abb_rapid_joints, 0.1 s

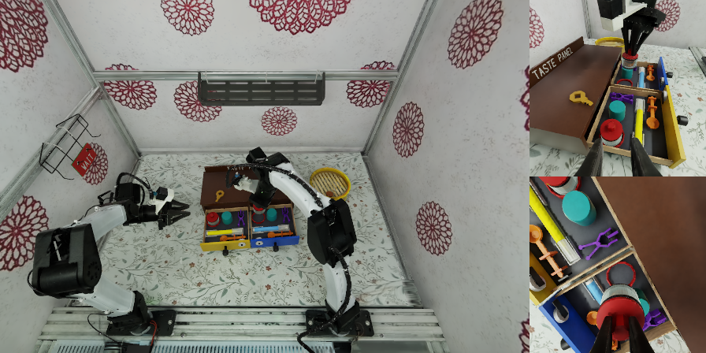R joints 31 115 106 -70 -8 -32, 354 -58 152, 12 20 -97, 90 -43 2, 13. L joints 10 92 50 -27 72 67, 318 199 163, 27 -92 -28, -96 -28 0, 26. Camera -139 -87 894, 64 1 -77, 0 -100 -1
T_ROB_R: MoveAbsJ [31.4,115.2,105.6,-70.2,-7.8,-32.1], vmax, fine, tool0;
T_ROB_R: g_MoveTo 13.4;
T_ROB_L: MoveAbsJ [10.4,91.7,50.2,-27.1,71.9,67.2], vmax, fine, tool0;
T_ROB_L: g_MoveTo 25.6;

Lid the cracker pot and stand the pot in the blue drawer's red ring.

T_ROB_R: MoveAbsJ [31.6,117.7,103.3,-65.8,-7.7,-32.0], vmax, fine, tool0;
T_ROB_R: g_MoveTo 0.0;
T_ROB_L: g_MoveTo 25.9;
